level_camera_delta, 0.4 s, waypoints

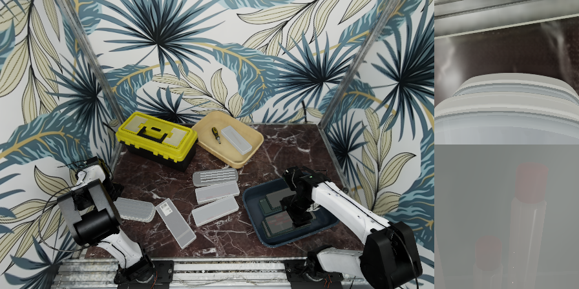R 291 808 279, -4 99 -11, 31 -9 -95, 67. L -428 839 345, -11 99 -9, 15 10 98, 73. Camera 883, 1 78 63, 100 -1 0

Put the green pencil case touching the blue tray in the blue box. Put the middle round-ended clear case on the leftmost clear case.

R497510503505501503474 L504501505506502497473
